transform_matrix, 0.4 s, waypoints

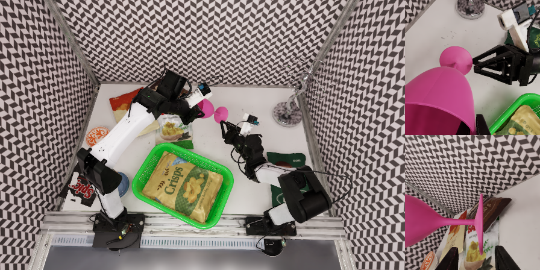R 374 -117 190, 86 50 -8, 31 -63 -71, 33. L 347 -14 296, 26 -66 -71, -89 -44 8, 5. Camera -140 -19 1000, 49 0 -87, 2 -100 1
right matrix: 0.404 0.306 0.862 0.374 -0.589 -0.634 0.501 -0.117 0.700 -0.710 -0.076 0.190; gripper: 0.033
left matrix: 0.368 -0.893 0.259 0.347 -0.610 -0.442 -0.658 -0.014 0.702 0.084 -0.707 0.296; gripper: 0.005

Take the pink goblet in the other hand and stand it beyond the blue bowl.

right matrix: 0.410 0.302 0.860 0.328 -0.587 -0.634 0.503 -0.192 0.698 -0.711 -0.083 0.194; gripper: 0.034
left matrix: 0.444 -0.845 0.298 0.337 -0.619 -0.529 -0.580 0.027 0.648 0.073 -0.758 0.302; gripper: 0.000
